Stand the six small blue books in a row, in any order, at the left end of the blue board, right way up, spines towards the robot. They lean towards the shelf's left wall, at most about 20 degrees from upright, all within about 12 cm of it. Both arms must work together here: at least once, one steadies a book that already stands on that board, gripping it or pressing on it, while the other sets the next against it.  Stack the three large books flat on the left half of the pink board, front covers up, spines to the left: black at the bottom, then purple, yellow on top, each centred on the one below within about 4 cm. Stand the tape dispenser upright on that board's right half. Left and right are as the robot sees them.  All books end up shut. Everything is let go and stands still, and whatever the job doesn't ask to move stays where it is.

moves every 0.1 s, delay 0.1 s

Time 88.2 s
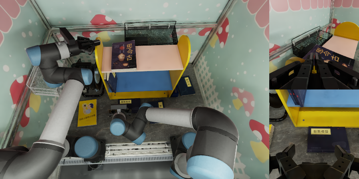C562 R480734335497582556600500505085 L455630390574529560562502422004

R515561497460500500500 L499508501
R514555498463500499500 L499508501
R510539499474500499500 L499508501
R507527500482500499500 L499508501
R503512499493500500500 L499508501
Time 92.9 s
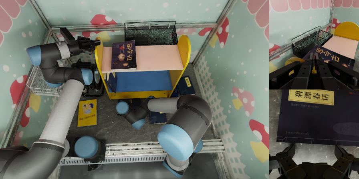C562 R491765337510597522599488510085 L455630390574529560562502422004

R499495507515502496500 L500507502
R499496507516503498500 L500507502
R499497506516502498500 L500507502
R499497506517502499500 L500507502
R499497505517502499500 L500507502
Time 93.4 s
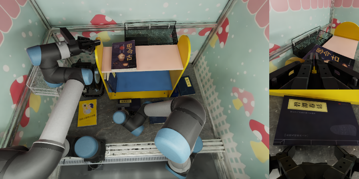C562 R490764340514589544598483503085 L455630390574529560562502422004

R500498505518502499500 L500507502
R500499504518502499500 L500507502
R500499503518503498500 L500507502
R500499502517504498500 L500507502
R500498500516504497500 L500507502
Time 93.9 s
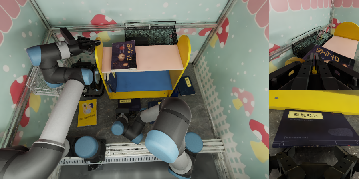C562 R490763342518573566598482494085 L455630390574529560562502422004

R501498499514505496500 L500507502
R502495499510503491500 L500507502
R502494500507501487500 L500507502
R504490501499497478500 L500507502
R506489502494496472500 L500507502
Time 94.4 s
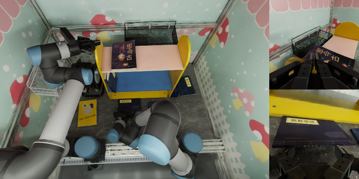C562 R491761342530559575594468488085 L455630390574529560563502422004

R503488507491484470500 L500507502
R499489512492472473500 L500507502
R492491513491461474487 L500507502
R489492510490460472487 L500507502
R486497505490460471468 L500507502
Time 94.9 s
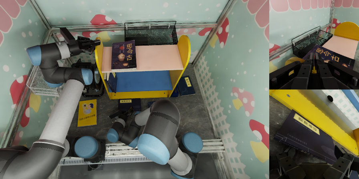C562 R490757346523555581567431528072 L455630390574529560563502422004

R486500501490460471480 L500507502
R488504499491463474465 L500507502
R491505498492466476481 L500507502
R495505498493473481474 L500507502
R497505497494477483489 L500507502
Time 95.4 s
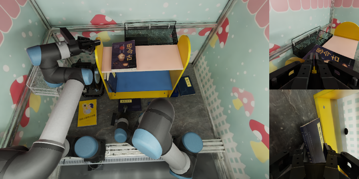C562 R485758346500560580510420560036 L455630390574529560563502422004

R499504497497487491464 L500507502
R500504496499494496474 L500507502
R501498498500500501475 L500507502
R501494500500500500487 L500507502
R500485502500500500486 L500507502
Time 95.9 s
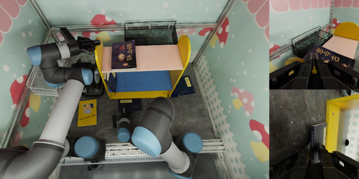C562 R484758345496562578497422562013 L455630390574529560563502422004

R500480504500500500487 L500507502
R500474506 L500507502
R500473506500500500490 L500507502
R500482504500500500491 L500507502
R500491501500500500494 L500507502
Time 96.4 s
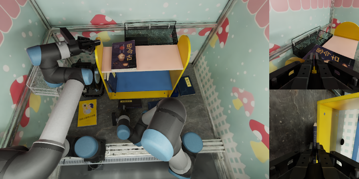C562 R484748347496562578496422562006 L455630390574529560563502422004

R500498500500500500494 L500507502
R500498500500500500494 L500507502
L500507502
L500507502
L500507502
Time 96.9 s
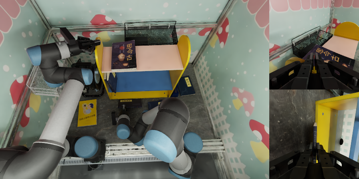C562 R484748347496562578496422562006 L455630390574529560563502422004

L500507502
L500507502
L500507502
L500507502
R500494497502501505494 L500507502
R500489495503503509494 L500507502
R500474488507507521494 L500507502
R500463484509509530494 L500507502
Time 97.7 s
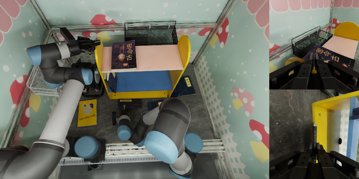C562 R484744346493559580507420560006 L455630390574529560563502422004

R500452481511511538494 L500507502
R499450482511512539494 L500507502
R495447485511513539494 L500507502
R493446487511514539494 L500507502
R489443493509514540494 L500507502
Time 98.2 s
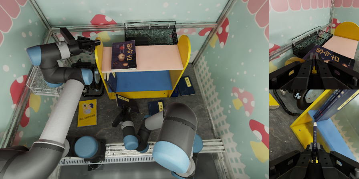C562 R483721338479536591563434541006 L455630390574529560563502422004

R487443496508515540494 L500507502
R484445502507514538494 L500507502
R484448505507513536494 L500507502
R486458514507510530494 L500507502
R489467520507509526494 L500507502
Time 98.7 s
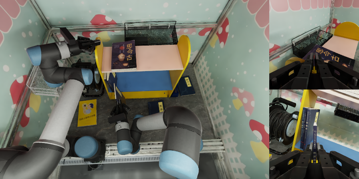C562 R477697339484516597596479519007 L455630390574529560563502422004

R491483531506506517494 L500507502
R493492538506504512494 L500507502
R495504547506502505494 L500507502
R496509551506501502494 L500507502
R497513549505500500494 L500507502
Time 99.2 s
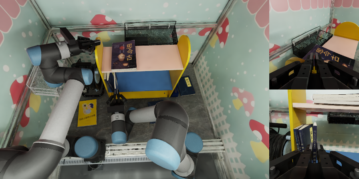C562 R474693354488505599599496512007 L455630390574529560563502422004

R497512544504500499494 L500507502
R498509530 L500507502
R498507521502500499494 L500507502
R499505509 L500507502
R499504505 L500507502
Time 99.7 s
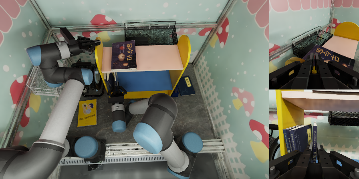C562 R473696369488500599599495512007 L455630390574529560563502422004

R499503501 L500507502
R499503501 L500507502
R499503501 L500507502
R500503501 L500507502
R500502500 L500507502
L500507502
L500507502
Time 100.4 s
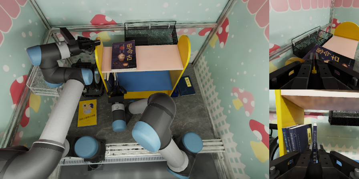C562 R473697369488500599599495512007 L455630390574529560563502422004

L500507502
R499501500 L500507502
R498501500 L500507502
R495502500 L500507502
R494503500 L500507502
R492504500 L500507502
R492504499 L500507502
R493503499 L500507502
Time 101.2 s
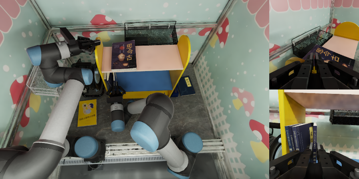C562 R470698369488500599599495512007 L455630390574529560563502422004

R495502499 L500507502
R497502500 L500507502
R497501500 L500507502
L500507502
L500507502
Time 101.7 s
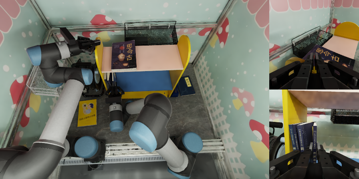C562 R469699369488500599599495512007 L455630390574529560563502422004

L500507502
L500507502
L500507502
L500507502
L500507502
L500507502
R501500500500500500514 L500507502
R502500500 L500507502
R503500499500500500507 L500507502
R503500498 L500507502
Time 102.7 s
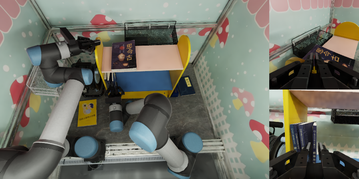C562 R469699369488500599599495512018 L455630390574529560563502422004

R502499493500500501495 L500507502
R501498489 L500507502
R496498484 L500507502
R493497482 L500507502
R492497477 L500507502
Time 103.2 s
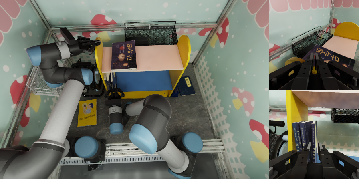C562 R468699365488500599599495512015 L455630390574529560563502422004

R494498475 L500507502
R496499475 L500507502
R498499476 L500507502
R500499482 L500507502
R501499487 L500507502
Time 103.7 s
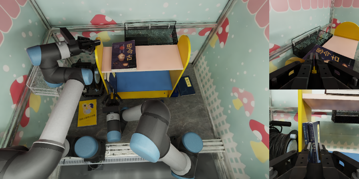C562 R466699353488500599599495512015 L455630390574529560563502422004

R501498495 L500507502
R501498498 L500507502
R501498500 L500507502
R502498500 L500507502
R502498500 L500507502
R501498500 L500507502
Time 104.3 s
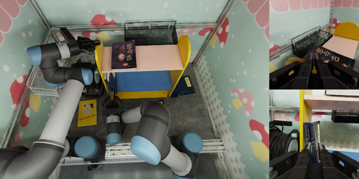C562 R466699352488500599599495512015 L455630390574529560563502422004

L500507502
L500507502
L500507502
L500507502
L500507502
R506500492497502500500 L500507502
R512500484493503501500 L500507502
R520506471484506504540 L500507502
R521510467479507507540 L500507502
R518510472483507507540 L500507502
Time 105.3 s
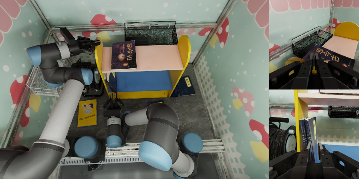C562 R472701344494516599600500506029 L455630390574529560563502422004

R508518483482506509540 L500507502
R502521492484506508540 L500507502
R502536490474509514530 L500507502
R499545489468512518517 L500507502
R496555487461515523500 L500507502
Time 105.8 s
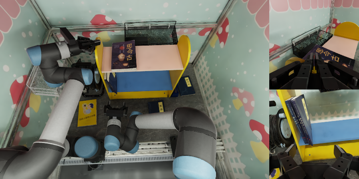C562 R475710339500543590599513494083 L455630390574529560563502422004

R486553489462519524500 L500507502
R479549490465521523500 L500507502
R468545491467527523500 L500507502
R462543492469529521500 L500507502
R455540492470532520500 L500507502
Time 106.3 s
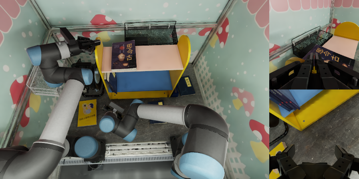C562 R464734333499588547578530445085 L455630390574529560563502422004

R453540493471533520500 L500507502
R451538493472532520500 L500507502
R450537495473530519500 L500507502
R447531497477525518500 L500507502
R445527499480522517500 L500507502
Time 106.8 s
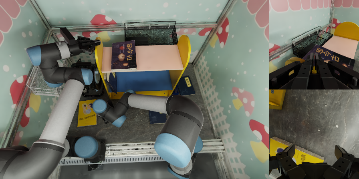C562 R442750329484598508535514407085 L455630390574529560563502422004

R442521502486517516500 L500507502
R440519504489513516500 L500507502
R437514507493509515500 L500507502
R436512507495507514500 L500507502
R435510508497506514500 L500507502
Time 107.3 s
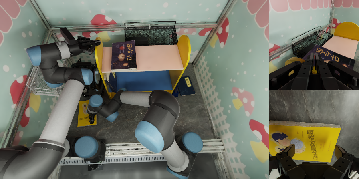C562 R418755330463593498515503401085 L455630390574529560563502422004

R435512507497506514500 L500507502
R442511506497505513500 L500507502
R448511505497504511500 L500507502
R464508503498503507500 L500507502
R475508502498502505500 L500507502
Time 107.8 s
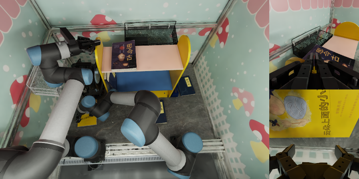C562 R390758333444583497506501400085 L455630390574529560563502422004

R490506500 L500507502
R496506499 L500507502
R500505499 L500507502
R500505499 L500507502
R500504499 L500507502
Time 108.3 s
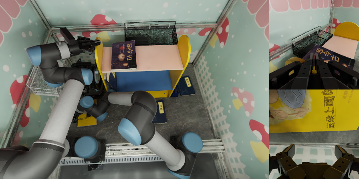C562 R387759333442582497505500400085 L455630390574529560563502422004

R500502499 L500507502
L500507502
L500507502
L500507502
R499506498 L500507502
R497512497 L500507502
R499517496 L500507502
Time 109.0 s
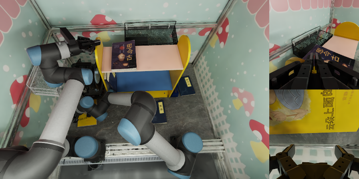C562 R387761332442582497505500400085 L455630390574529560563502422004

R501517497 L500507502
R510512498500500499500 L500507502
R516508499500500497500 L500507502
R526503498500500494500 L500507502
R531501498501500491500 L500507502
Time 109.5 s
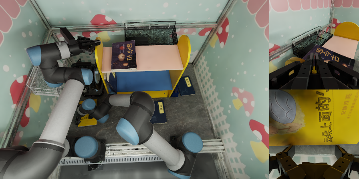C562 R390767331444583496505499400085 L455630390574529560563502422004

R538500498501500489500 L500507502
R540499498501500489500 L500507502
R545498498500501490500 L500507502
R548497498500501492500 L500507502
R551497499500500493500 L500507502
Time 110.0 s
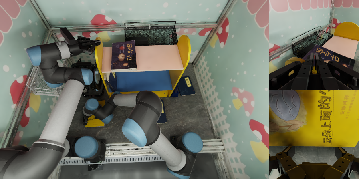C562 R410768330459591497505499400085 L455630390574529560563502422004

R551497499501500493500 L500507502
R552497499501500493500 L500507502
R552496500501500494500 L500507502
R552496501501500494500 L500507502
R551497501501500494500 L500507502
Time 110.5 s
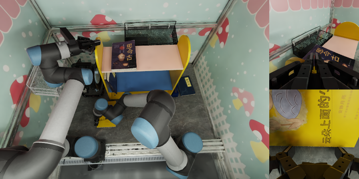C562 R430768329468595498505499400085 L455630390574529560563502422004

R551497501501500493500 L500507502
R552497501500500494500 L500507502
R552497501500500494500 L500507502
R552497501500500494500 L500507502
R551497501501500494500 L500507502
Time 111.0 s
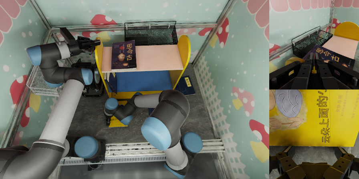C562 R453768330478597498505499400085 L455630390574529560563502422004

R552497501501500494500 L500507502
R551498501501500495500 L500507502
R549497501501500496500 L500507502
R536497501 L500507502
R526497501 L500507502
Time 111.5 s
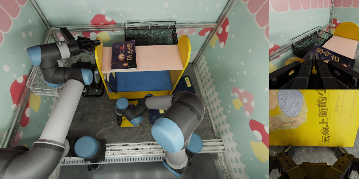C562 R475768330486599499505500400085 L455630390574529560563502422004

R510492502 L500507502
R504486501 L500507502
R501478498501494499500 L500507502
R503475494501488499500 L500507502
R511481486502473498500 L500507502
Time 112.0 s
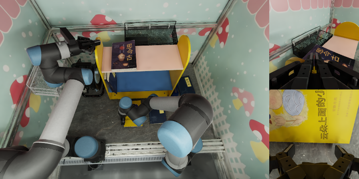C562 R480763330487599498512500401085 L455630390574529560563502422004

R517489479503462498500 L500507502
R523495474504453497500 L500507502
R523496473504453497500 L500507502
R524496473504453497500 L500507502
R524497473504453497500 L500507502
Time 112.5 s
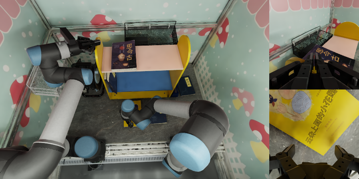C562 R489760319493600496570502429085 L455630390574529560563502422004

R524497473504452497500 L500507502
R524497473504453497500 L500507502
R522497475503458498500 L500507502
R519497479503463498500 L500507502
R513498485502474498500 L500507502
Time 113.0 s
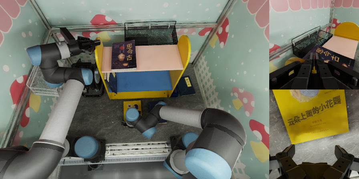C562 R500760308499600499599501489085 L455630390574529560563502422004

R509498490502482499500 L500507502
R504499496501492500500 L500507502
R502499498500497500500 L500507502
L500507502
L500507502
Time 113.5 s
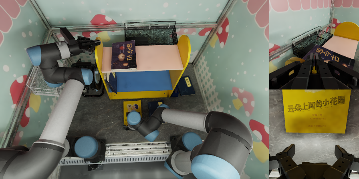C562 R502760306501600500600499505085 L455630390574529560563502422004

L500507502
L500507502
L500507502
L500507502
R500503501 L500507502
R500507501 L500507502
R500516503 L500507502
R499522504 L500507502
R500522507 L500507502
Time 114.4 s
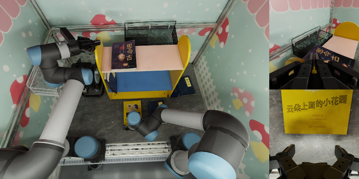C562 R502764306500600500600500505085 L455630390574529560563502422004

R500517508 L500507502
R501510515501500500500 L500507502
R501507520502499500500 L500507502
R502504523503498500500 L500507502
R502503522503498500500 L500507502
